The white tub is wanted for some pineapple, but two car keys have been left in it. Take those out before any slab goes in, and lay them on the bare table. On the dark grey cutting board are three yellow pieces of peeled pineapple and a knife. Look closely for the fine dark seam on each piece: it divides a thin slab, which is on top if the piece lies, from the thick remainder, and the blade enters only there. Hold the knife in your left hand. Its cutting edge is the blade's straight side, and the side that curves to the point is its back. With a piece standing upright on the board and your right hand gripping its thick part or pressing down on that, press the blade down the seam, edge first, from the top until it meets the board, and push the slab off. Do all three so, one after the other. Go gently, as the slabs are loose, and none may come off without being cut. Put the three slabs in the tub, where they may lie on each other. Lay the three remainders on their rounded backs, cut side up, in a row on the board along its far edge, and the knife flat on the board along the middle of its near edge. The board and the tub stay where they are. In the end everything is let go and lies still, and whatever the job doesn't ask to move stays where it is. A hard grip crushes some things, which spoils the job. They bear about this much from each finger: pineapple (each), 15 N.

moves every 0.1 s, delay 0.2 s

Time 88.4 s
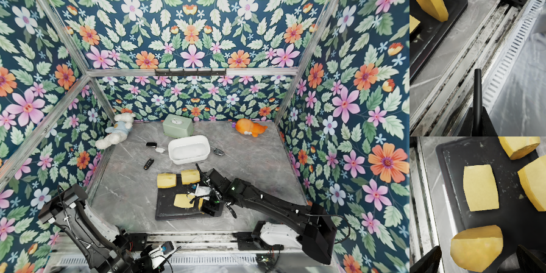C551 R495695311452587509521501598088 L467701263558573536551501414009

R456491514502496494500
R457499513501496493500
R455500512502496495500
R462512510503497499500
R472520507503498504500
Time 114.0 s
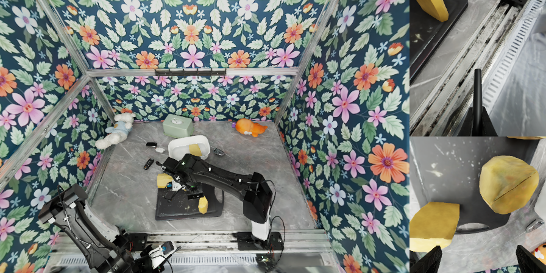C551 R491689324513597519487482598087 L467701263558573536551501414009

R505491470491519511500
R501494474492515509500
R499496477493512508500
R498498479493510507500
R497497481494508507500
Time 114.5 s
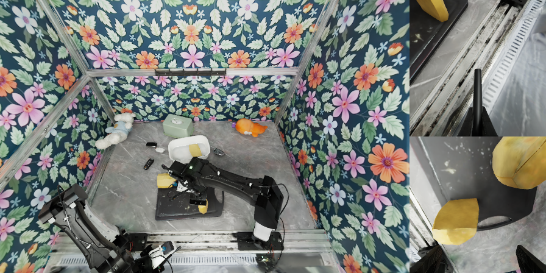C551 R496690317511599510513488598087 L467701263558573536551501414009

R497496481494508507500
R497496482494507507500
R496495483495506507500
R494493485496504507500
R493491487496502507500
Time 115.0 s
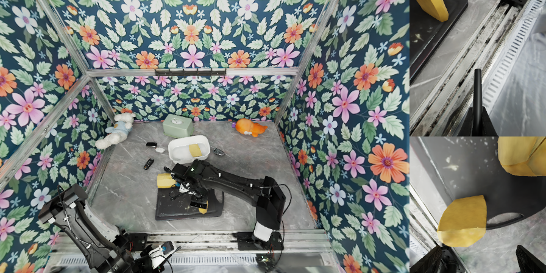C551 R498692314511599507521491597087 L467701263558573536551501414009

R493491488496501507500
R493490488496500506500
R493490488497500506500
R494491490497500505500
R496494493498500504500
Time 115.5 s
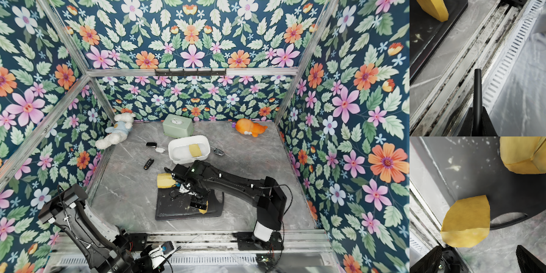C551 R497692313509599505523493597087 L467701263558573536551501414009

R498497497
R499498499
hold
R499513500498501493500
R499524499497502488500
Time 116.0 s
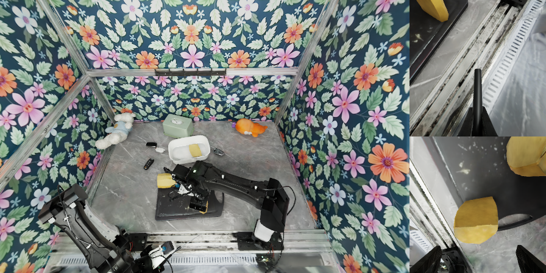C551 R496690311505600503524496597087 L467701263558573536551501414009

R499531498496502485500
R502534499496501484500
R504527501497501487500
R504521502497500489500
R504518502498500491500
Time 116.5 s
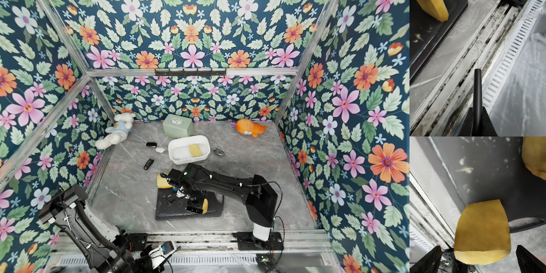C551 R495698309516599497525498597087 L467701263558573536551501414009

R504516502498500491500
R505515502498500491500
R505515502498499492500
R505515502498499492500
R506515502498499492500
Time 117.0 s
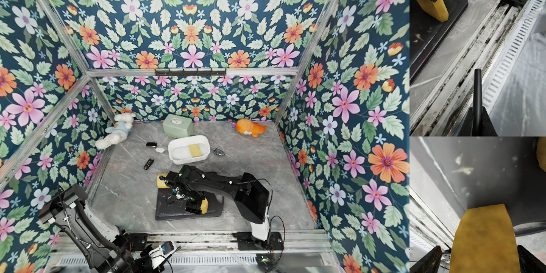C551 R495703309523597494526500597087 L467701263558573536551501414009

R505513502498499492500
R505510502499499493500
R505507502499499495500
R506505502499499495500
R506505502499499495500
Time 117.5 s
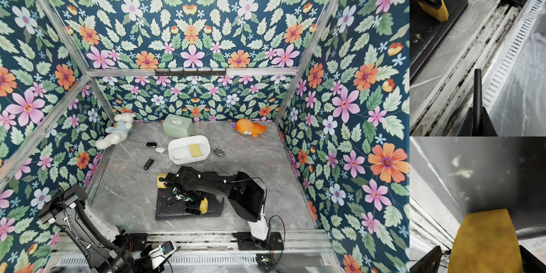C551 R495706309526596493526500597087 L467701263558573536551501414009

R506505502500499495500
R506505502500499495500
R505504502500500497500
R504502501
R502500501
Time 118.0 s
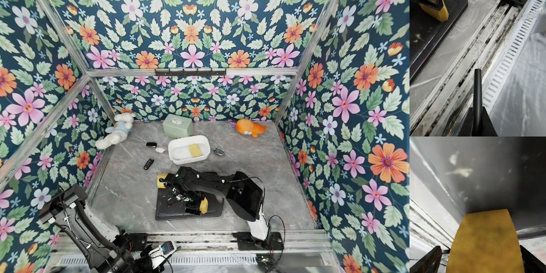C551 R495707309529595492525500597087 L467701263558573536551501414009

hold
hold
R502499501500500499495
R502499503500500499495
R502499503500500500495
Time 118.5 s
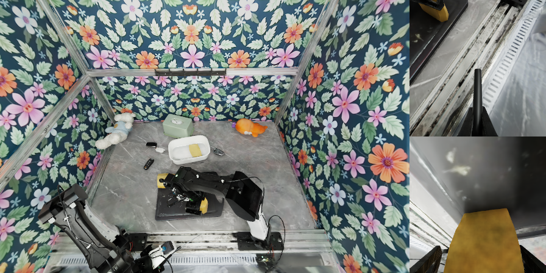C551 R496707310530595492525500597086 L467701263558573536551501414009

R500499503500500500495
R500499502500500500495
R499499502500500500495
R499499502500500501495
R499499502500500501495
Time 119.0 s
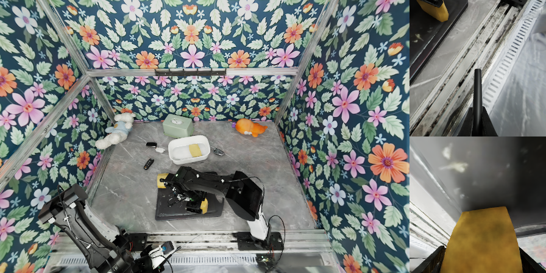C551 R497707310531595493525499597077 L467701263558573536551501414009

R499500502500500501495
R498500501500500501495
R498500501500500501495
R498500500500500501495
R498500500500500501495
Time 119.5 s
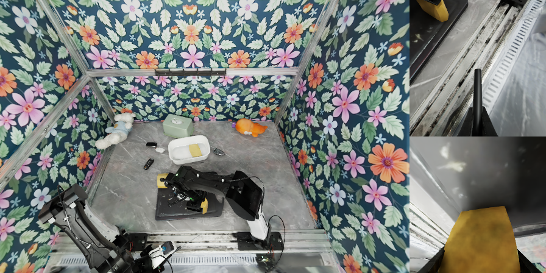C551 R497707310531595492525499597068 L467701263558573536551501414009

hold
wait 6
R499487502505504506500
R500475503510507512500
R503471507515510517500
R510472509518513518500
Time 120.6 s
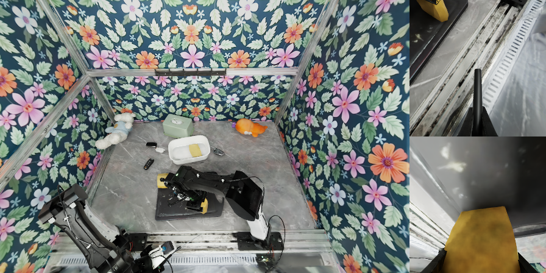C551 R496707311530595493526499597064 L467701263558573536551501414009

R516480513519515516500
R516490517519517515500
R515495520519518515500
R512495522521518516500
R510494524522518517500
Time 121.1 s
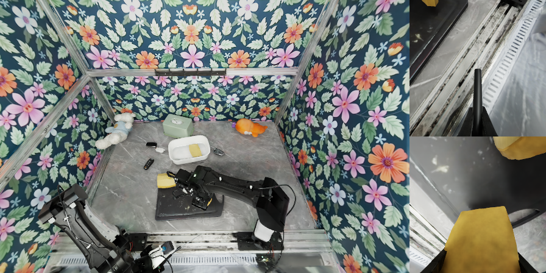C551 R501699314509599510543488590064 L467701263558573536551501414009

R508493526523518518500
R506493528523518519500
R504492529523518519500
R500491530524518520500
R498490532525519520500
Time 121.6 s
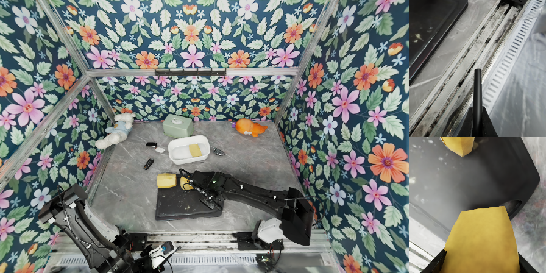C551 R507700319497596527560480578064 L467701263558573536551501414009

R496488533525519521500
R494486534526519522500
R492484535526519523500
R490483536527520523500
R487481537527520524500
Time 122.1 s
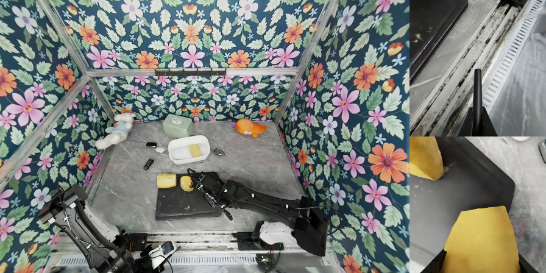C551 R509701326489587548576476561064 L467701263558573536551501414009

R485479537528520525500
R485478537529520526500
R484478536529520526500
R483481534529519526500
R484482533529519526500
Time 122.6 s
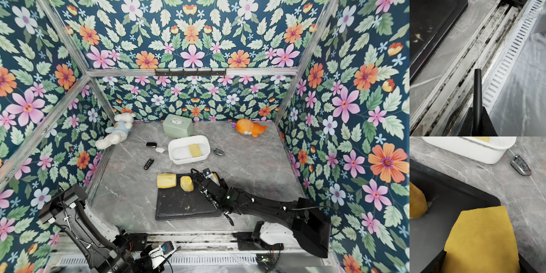C551 R508702335486572568589480540064 L467701263558573536551501414009

R485487531530520527500
R486490530530520529500
R489493523527517527500
R492490518523514525500
R494487512519511522500
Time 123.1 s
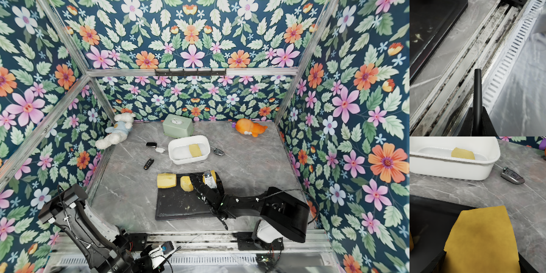C551 R505709343489553584597486521064 L467701263558573536551501414009

R496489508515508518500
R498491505512507515500
R499492503510506513500
R500494502509505511500
R501496500508504510500
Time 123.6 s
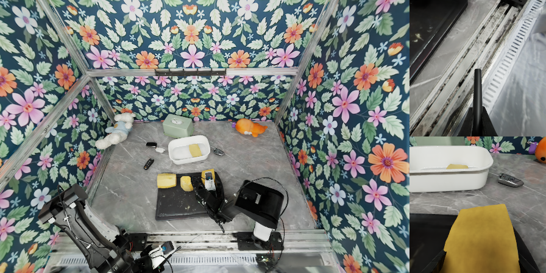C551 R503713347491538592599498511064 L467701263558573536551501414009

R502497500507504509500
R502499499506503508500
R502499498504502506500
R503499497503502505500
R503499496502501504500
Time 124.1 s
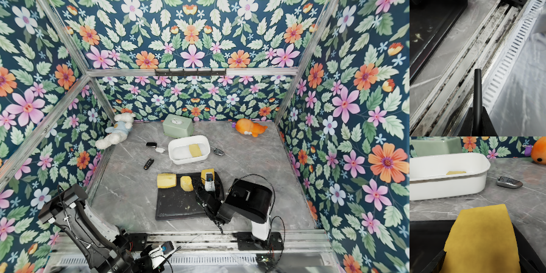C551 R503713348492533594600503507064 L467701263558573536551501414009

R503499496502501504500
R503499496502501504500
R503499496501501503500
R503499496
R503499497
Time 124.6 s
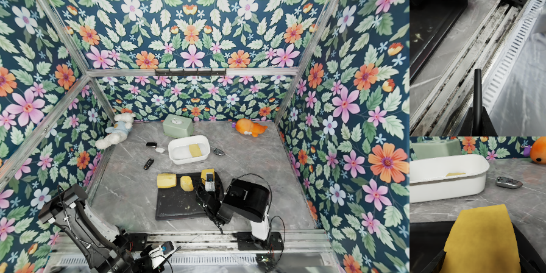C551 R503713348492531595600505507064 L467701263558573536551501414009

R502499498
R502499499
hold
hold
hold
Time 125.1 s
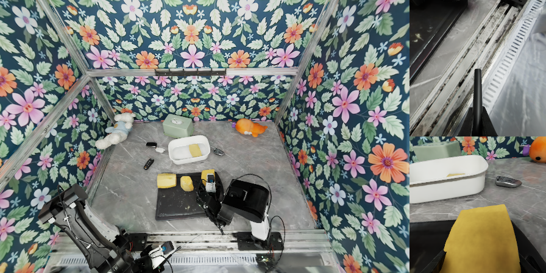C551 R503713347492531595600507507064 L467701263558573536551501414009

hold
hold
hold
hold
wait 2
R500499501501500500520
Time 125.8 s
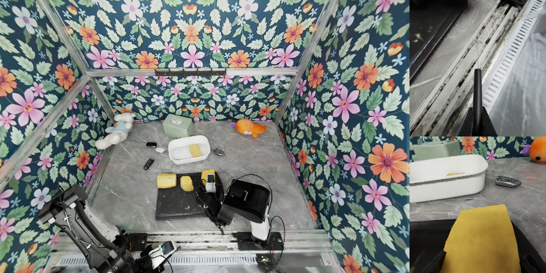C551 R503713346492531595600506507064 L467701263558573536551501414009

R500498501501500500520
R499475501500492498511
R496452501500484496500
R494433501499477495500
R492434500498474491500
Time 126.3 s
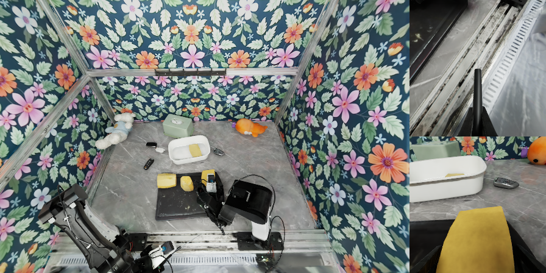C551 R504706346489530595599505510084 L467701263558573536551501414009

R489460496495470484500
R482478494493468480500
R478494493492467480500
R476498491493467482500
R475499491495466485500
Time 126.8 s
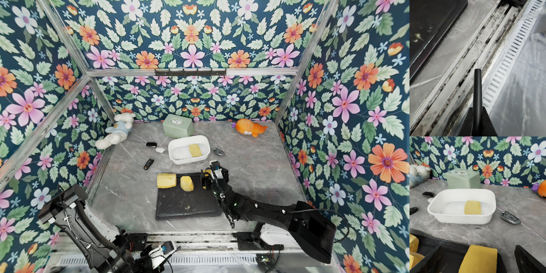C551 R504682347467530590594499535084 L467701263558573536551501414009

R474496491496466488500
R473493491498466490500
R472490490499466492500
R472489489499466493500
R473490490499466493500
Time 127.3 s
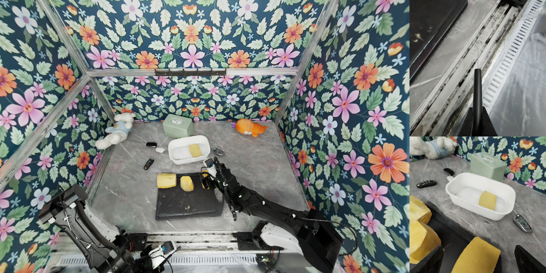C551 R500683346447543574577486563084 L467701263558573536551501414009

R474493490499466493500
R475496489498466493500
R476497488498466493500
R477496487498466493500
R478496487498466494500
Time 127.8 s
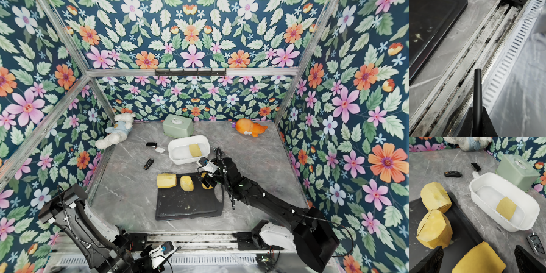C551 R495682345433550555554481582084 L467701263558573536551501414009

R479497487498467494500
R481498486497467494500
R482498486497467494500
R484498486497467495500
R485499485496468495500
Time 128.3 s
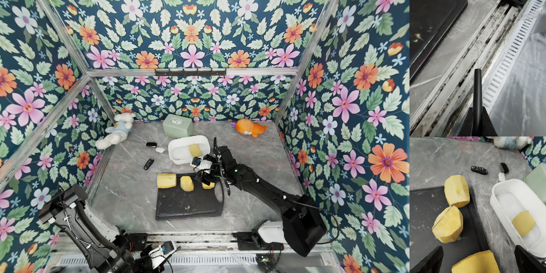C551 R489682343426560530521478595084 L467701263558573536551501414009

R486500483495468495500
R486500483494468495500
R487500483494469495500
R488500482493469495500
R489501480492469495500
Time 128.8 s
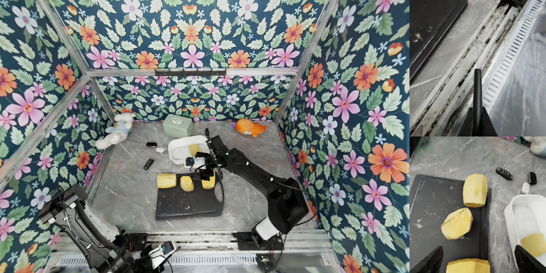C551 R485682342428569505486478597084 L467701263558573536551501414009

R489501479492469495500
R488503476491469495500
R489503475490470494500
R492506477489475495500
R496508479489481496500
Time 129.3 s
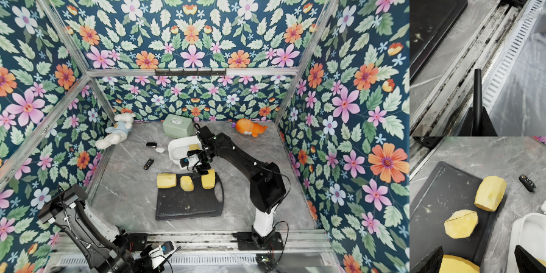C551 R481683342439577483453482586084 L467701263558573536551501414009

R500510480489486497500
R499509483490489497500
R497509487491490498500
R496509488491491498500
R497507489492493499500
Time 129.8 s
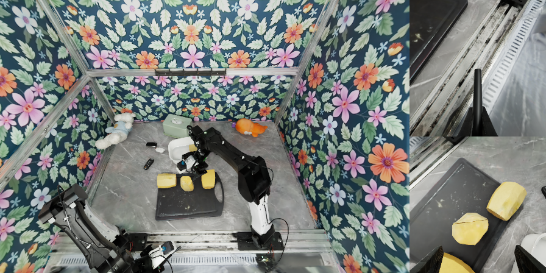C551 R479686339449580469436489576084 L467701263558573536551501414009

R498504490492496499500
R498501490493497500500
R497500492493498501500
R496501492493498501500
R496501492493499501500
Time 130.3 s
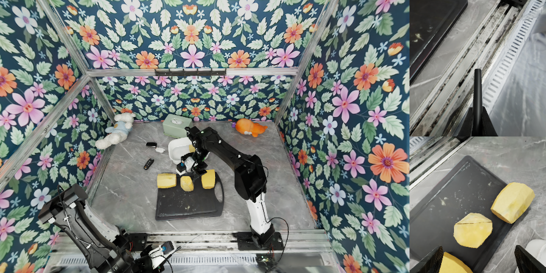C551 R480687338453581465431491572084 L467701263558573536551501414009

R496501492493499501500
R497499493494500502500
R497497495496500502500
R497497497498500502500
R498498499
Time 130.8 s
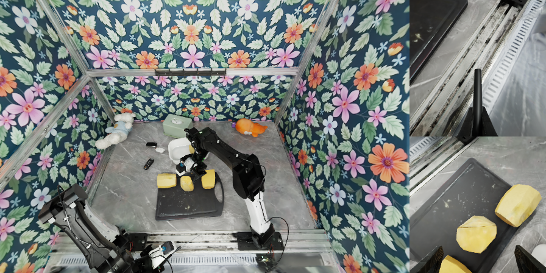C551 R479688336454579460431496572084 L467701263558573536551501414009

hold
hold
R500503501
R499506500
R499509500
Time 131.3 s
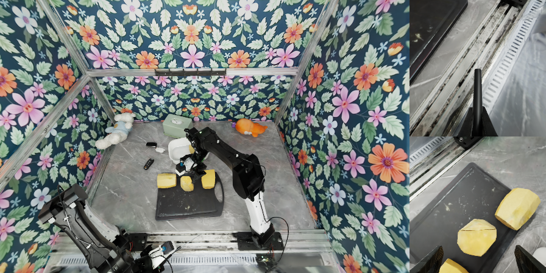C551 R479687336453578459431496572084 L467701263558573536551501414009

R499512500500500499500
R499514499
R499515500499500498500
R499517500
R499517500
R500517499
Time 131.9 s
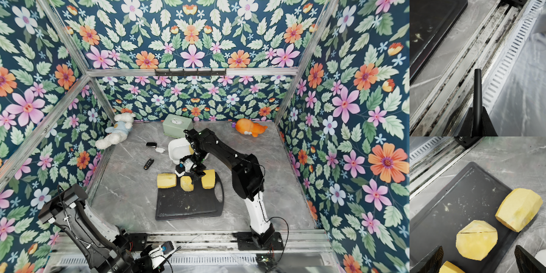C551 R478689336453578459430496571084 L467701263558573536551501414009

R500516499499500498500
R500516500
R499516501
R500513500
R500514500
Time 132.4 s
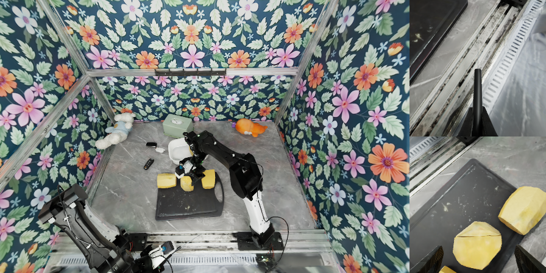C551 R477694335454578457430498571084 L467701263558573536551501414009

R501514500
R501516500
R501517500
R501517501
R501517501
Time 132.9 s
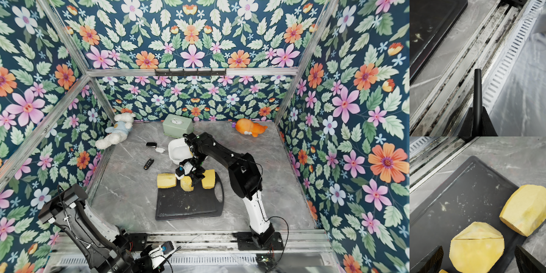C551 R477696335455578457430498571084 L467701263558573536551501414009

R501517501
R501517501
R501517501
R501517501
R501517500
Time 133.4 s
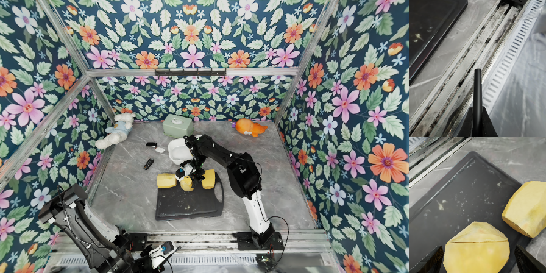C551 R477700335455578457430498571084 L467701263558573536551501414009

R501517500
R501515500
R501512500
R502509500
R502508500
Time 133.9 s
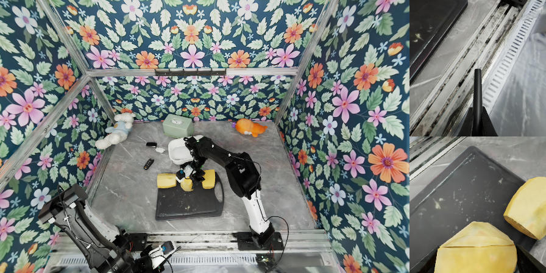C551 R477704335454578457430498571084 L467701263558573536551501414009

R502508499
R502506500
R502504500
R501502501
R501502501
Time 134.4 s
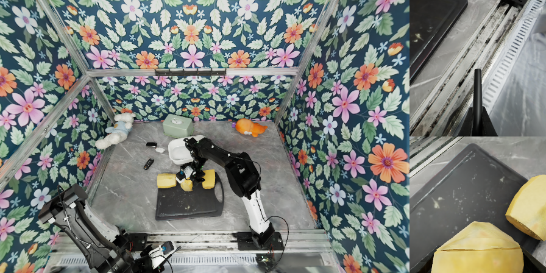C551 R477705335455578457429498571084 L467701263558573536551501414009

hold
hold
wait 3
R501501500500500499495
R501501500500500499495
R501500500500500499495
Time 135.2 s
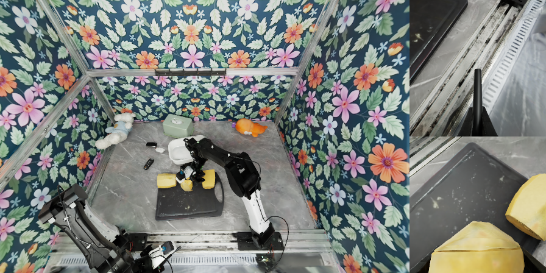C551 R477705335455578458430498571083 L467701263558573536551501414009

R501499500500500499495
R500499500500500500495
R500499500500500500495
R500499500500500500495
R500499500500500500495
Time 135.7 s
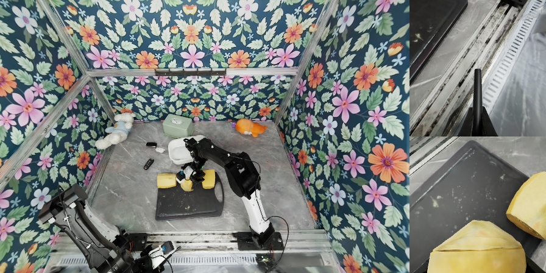C551 R477706335455579458430498571074 L467701263558573536551501414009

R500499500500500500495
R500499500500500500495
R500499500500500500495
R500499500500500500495
R500498500500500500495
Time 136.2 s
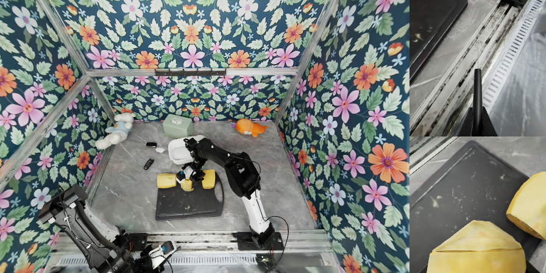C551 R477706335455579458430498571066 L467701263558573536551501414009

hold
hold
R500499500500500500508
hold
hold
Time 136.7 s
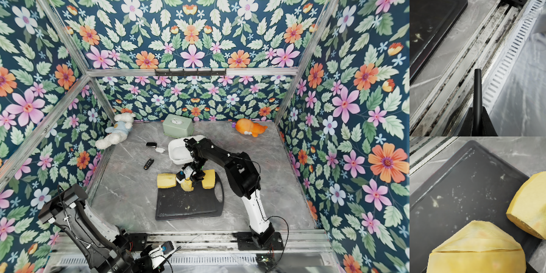C551 R477706335455579458430498571064 L467701263558573536551501414009

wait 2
R500494500
R500489500
R503477495500505500500
R505466491500510502500
R509466485501517503500
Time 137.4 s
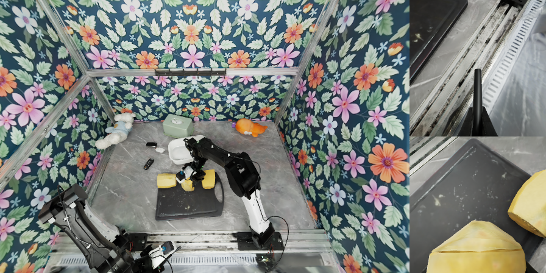C551 R478706335457580458430500572064 L467701263558573536551501414009

R511466481502522505500
R509472483504525507500
R505480488505526508500
R502485491506527508500
R501486493506527508500
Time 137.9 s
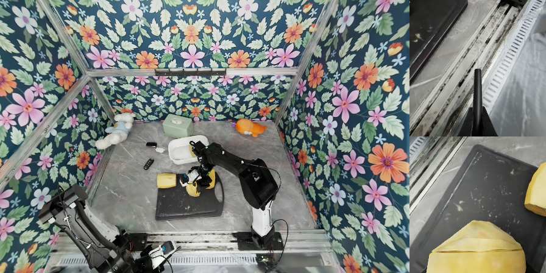C551 R487700325452581466450507587064 L467701263558573536551501414009

R500484494507527509500
R500483496508528509500
R500483496508528509500
R501483497508528509500
R501484497507528510500 L492491503501491500492
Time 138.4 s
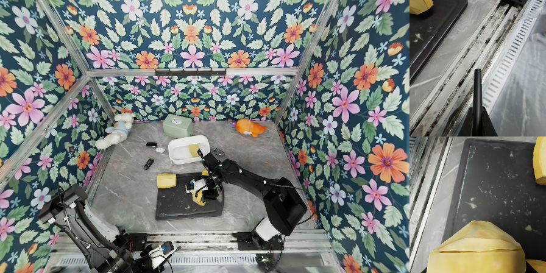C551 R493701317447583482478507597064 L467701263558573536551501414009

R501485498508528510500 L484481507501483499492
R497491499508527510500 L482473511502476499492
R493496501508526510500 L481471517503473498492
R486500509508519510500 L488476525504470499492
R480501516508513511500 L494481529505470499492
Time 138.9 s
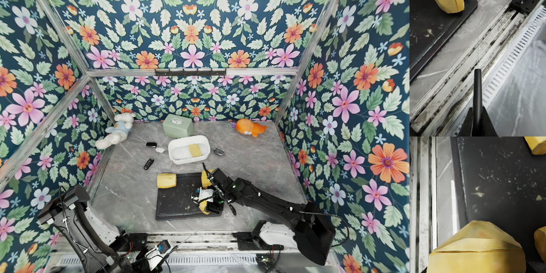C551 R499703307447585502511504599064 L464695263552573544566499425009

R479496521509508512500 L507485531506470498492
R483498519509505511500 L516487532506471498492
R490499516508503509500 L522490530505474497492
R493500514507503508500 L523491525505479497492
R496501512507502506500 L520493521505483498492
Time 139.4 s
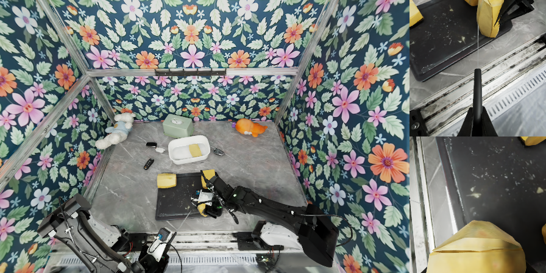C551 R497706308444583508520503598064 L468690272532572562589498455009

R497500510506502506500 L513495513504489499492
R498501510505502505500 L510495512504491500492
R499501510505502504500 L508495511504492500492
R499502510505502504500 L509495512504492501492
R500502510505502504500 L507496511504493501492
